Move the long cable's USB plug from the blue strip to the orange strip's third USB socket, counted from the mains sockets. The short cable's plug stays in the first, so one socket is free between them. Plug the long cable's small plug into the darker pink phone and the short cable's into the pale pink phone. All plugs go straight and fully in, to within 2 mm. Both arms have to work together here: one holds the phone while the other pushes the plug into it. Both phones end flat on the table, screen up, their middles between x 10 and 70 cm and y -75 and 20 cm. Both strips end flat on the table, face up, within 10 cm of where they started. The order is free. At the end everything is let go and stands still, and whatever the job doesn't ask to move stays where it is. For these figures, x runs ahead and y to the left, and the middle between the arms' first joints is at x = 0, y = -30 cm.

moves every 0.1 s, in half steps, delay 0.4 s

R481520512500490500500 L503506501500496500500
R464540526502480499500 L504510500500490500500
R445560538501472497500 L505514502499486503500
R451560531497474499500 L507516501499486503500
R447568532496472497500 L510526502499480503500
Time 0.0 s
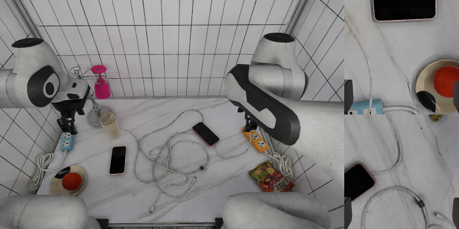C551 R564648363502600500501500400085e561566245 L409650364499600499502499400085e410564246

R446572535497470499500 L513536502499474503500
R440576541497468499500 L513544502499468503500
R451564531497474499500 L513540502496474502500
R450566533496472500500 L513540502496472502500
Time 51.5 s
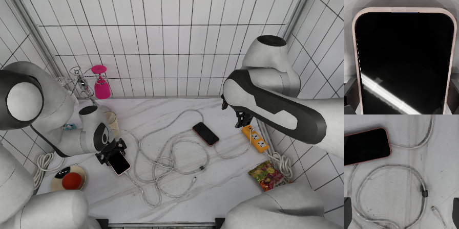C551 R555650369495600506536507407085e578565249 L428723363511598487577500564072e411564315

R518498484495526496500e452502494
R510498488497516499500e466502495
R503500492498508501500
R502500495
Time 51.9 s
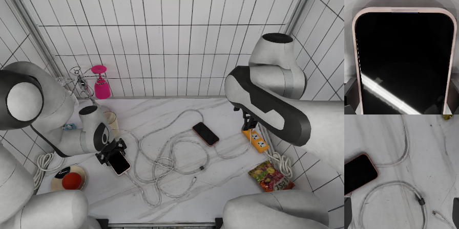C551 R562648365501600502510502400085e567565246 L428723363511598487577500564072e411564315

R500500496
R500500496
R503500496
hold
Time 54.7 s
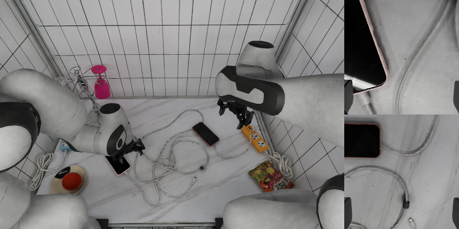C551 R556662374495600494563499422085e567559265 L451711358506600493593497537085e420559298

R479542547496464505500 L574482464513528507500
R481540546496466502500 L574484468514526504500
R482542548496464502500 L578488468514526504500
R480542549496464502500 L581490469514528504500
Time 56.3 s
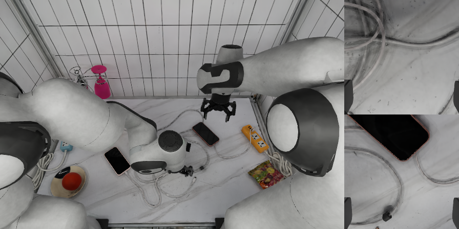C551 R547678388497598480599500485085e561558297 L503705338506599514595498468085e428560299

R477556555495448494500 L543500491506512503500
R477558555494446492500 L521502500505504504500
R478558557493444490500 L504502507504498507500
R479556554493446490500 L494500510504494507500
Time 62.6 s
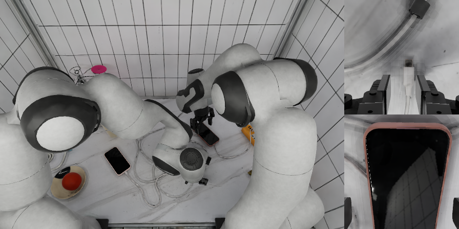C551 R540715402519595475580500560085e547575331 L520717336510598519588501452023e440572318

R496496502 L498494501
R496496502 L496494502
R499496503 L496494502
R499496503 L496496502
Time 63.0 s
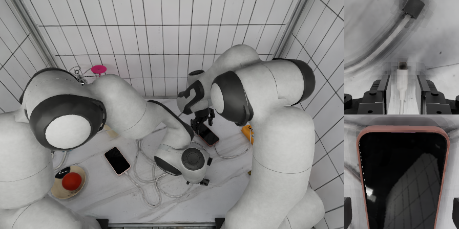C551 R540717402519595476580499560085e547576332 L522719336510598518587500452023e442573320

R501496502 L496496502
R501496502 L496496502
L496496502
L496496502
L496496502
L496496500
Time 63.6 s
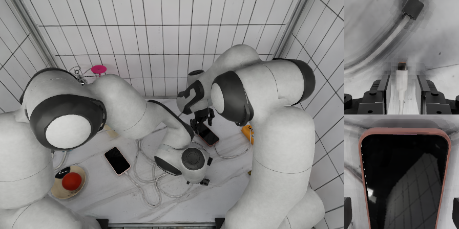C551 R540717402518595476580500560085e547576332 L522719336510598518587500452023e442573320

L496496500
L495498498
L495500498
L495500498
L496500497
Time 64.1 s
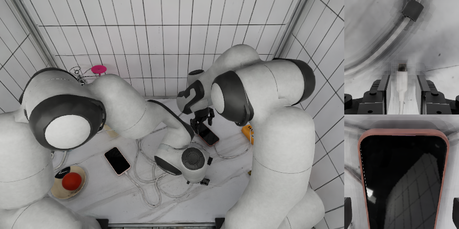C551 R540717402518595476580499560085e547576332 L522719336510598518587500452023e442573320

hold
hold
hold
hold
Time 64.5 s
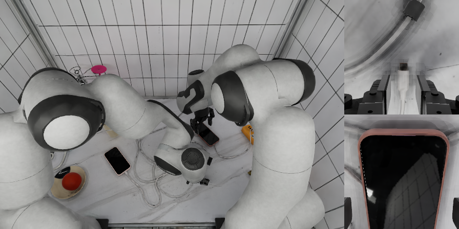C551 R540717402518595476580499560085e547576332 L521719336510598518587500451023e442573319

R501504497 L503506501
R499510498 L503510501
R499516498 L503514501
R500522500 L504518500
R502528499 L505518497
R502534499 L506520495
R503538501 L508520494
R502538504 L510520493
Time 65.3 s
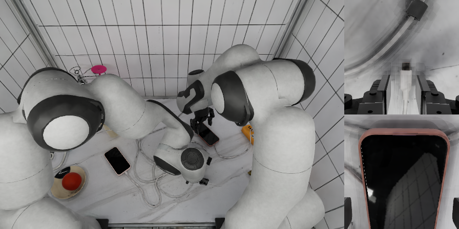C551 R540717402518595476580500560085e547576332 L521719337510598519587501451023e441573319

R499534507 L510520493
R498528510 L511520492
R497524511 L512520493
R498520513 L512520493
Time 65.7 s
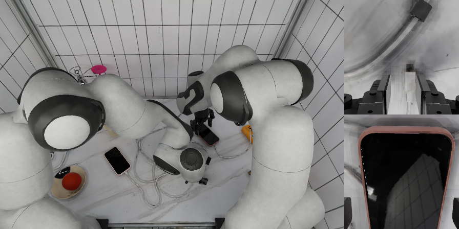C551 R540719401519595475580500560085e546577333 L520719337510598519587501452023e442573319

R498520513 L512520493
R498518510 L513520495
R499514507 L513520495
R498508505 L513520495
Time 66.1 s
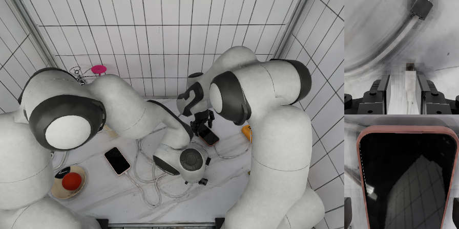C551 R540720401519595474580500560085e546577334 L520720337510598519587501452023e442573320

R500502504 L514518497
R499498503 L513514500
R500496500 L510510502
R500500500 L500500500
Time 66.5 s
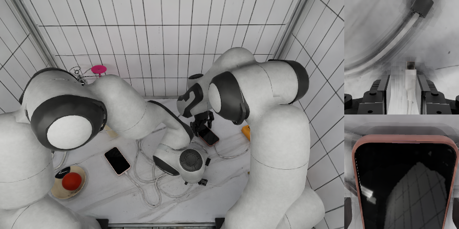C551 R540723402518595476580500560085e546578335 L520720336510598519587501452023e442573320

R500500500
hold
hold
L500502500
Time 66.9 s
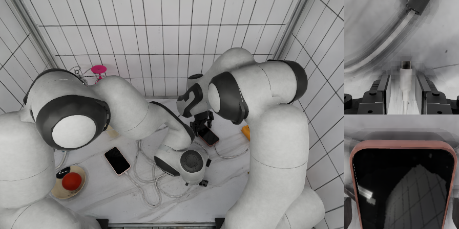C551 R540723403518595476580500560085e546579336 L521722336510598519587500452023e443575321

L500506500
L500506500
L500506500
L500506500
L500506500
L500506500
L500506500
L500506500
L500506500
R500496500500500500460 L500506500500500500477
R500494500500500500460 L500506500500500500477
R500494500500500500460 L500506500500500500480
R501494497500500500460 L496506502499500503489
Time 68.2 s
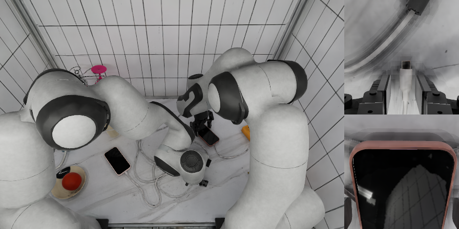C551 R540723403518595476580500560085e546579336 L521722336510598519587500452023e443575321

R501494497500500500460 L496506500498500501490
R501494497500500500460 L496506500498500501490
R501494497 L496506500498500501490
R501494497 L496506500
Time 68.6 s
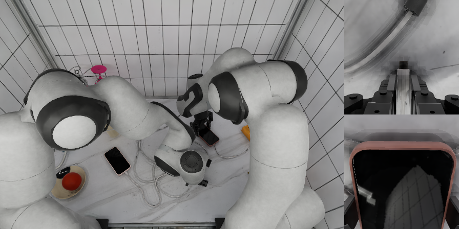C551 R540723403518595476580499560072e546579336 L521722336511598519587500451010e443575320

R501496497 L496506500
R501496497 L496506500
R501496497 L496506500
R501496497 L496506500
R501496497 L496506500
R501496497 L496506500
R501496497 L496506500
R501496497 L496506500
R501496497 L496506500
R500496496 L496506500
R500498496 L496506500
R500498496 L496506500
L496506500
L496506500
L496506500
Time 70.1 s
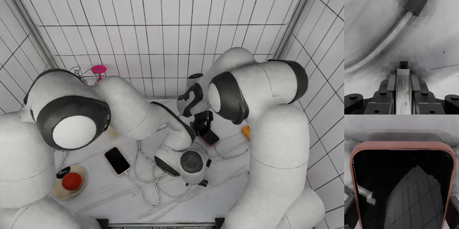C551 R540723403518595476580499560072e546579336 L521722336511598519587500451010e443575320

L496506500
L496506500
R500478500 L496496500
R500456500 L496484500
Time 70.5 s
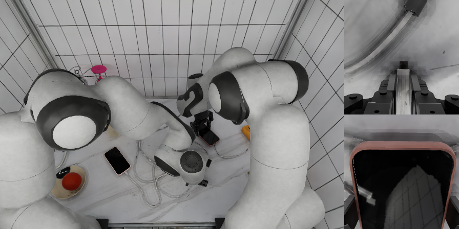C551 R540722402518595476580500560072e546578335 L521722336511598519587500451010e443575320

R495444503500512500490 L495462503
R489440506500524500490 L495442503
R488456507501536502490 L485430515501504502490
R484474508501546502490 L472424528504510503490
R485488510500552504490 L453438543505516504490
R483496511499554503490 L438452550505520504490
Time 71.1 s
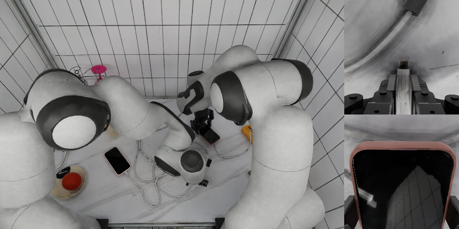C551 R540717402519595475582499558072e547577333 L522721336511598518588499452010e443574320

R483500516499554503490 L433466553503524505490
R482500518499554503490 L433474553502524504490
R481500519499554503490 L437478551501526502490
R482500521499556503490 L438478550501526502490
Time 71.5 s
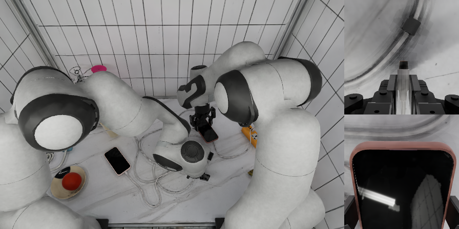C551 R539712402513595473592498539072e548574330 L522714340512598517586498448010e439571318

R482500521499556503490 L440478550501526502490
R483502523499556503490 L441478551502526504490
R483502523499556503490 L443478550502526504490
R485500524499556503490 L443478550502526504490
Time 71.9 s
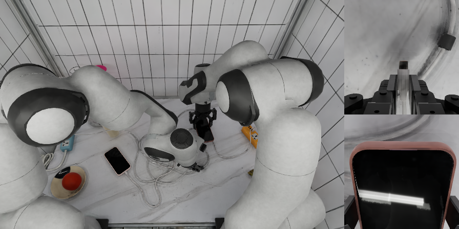C551 R537711402506595471599498513072e549574331 L515712350514598516579499439010e433569319

R485500524501554502490 L445478549501526502490
R486500525501554502490 L445480549501526502490
R484500526501556502490 L446484549501526502490
R484498526504556503490 L447486546501526502490
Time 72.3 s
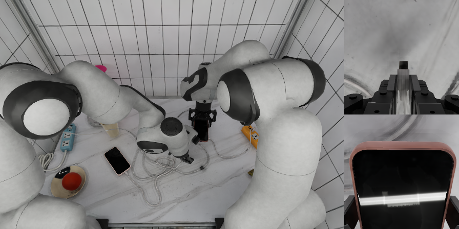C551 R535711403497595470599498486072e550574331 L509711359515598515572499430010e428569322

R485498528505556502490 L449488545500526500490
R487498527505556502490 L452490546498528501490
R488500524505556502490 L454492547497528499490
R490500519505556502490 L456494550497528499490
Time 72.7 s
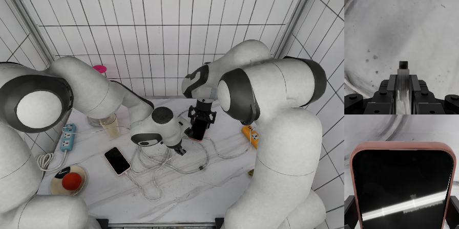C551 R533710403490595470592498461072e550574331 L503709369517598514563501422010e422569323

R490500516505556502490 L457494552496526502490
R490498516505558502490 L458494554496526502490
R490498516507558501490 L457494552495528503490
R492498515506558499490 L457494552495528503490
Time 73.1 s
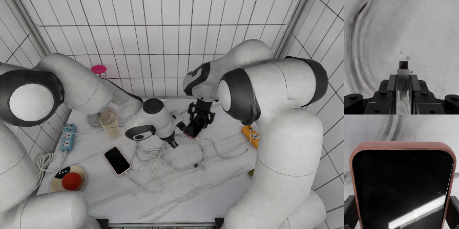C551 R531709406482595474578497438072e550574330 L496707377519597513553501415010e416569325

R492498515506556499490 L459494551495528503490
R490496515504556500490 L462494552495528503490
R490498515504548500490 L476494549495528503490
R491498514506542499490 L490494546495526503490
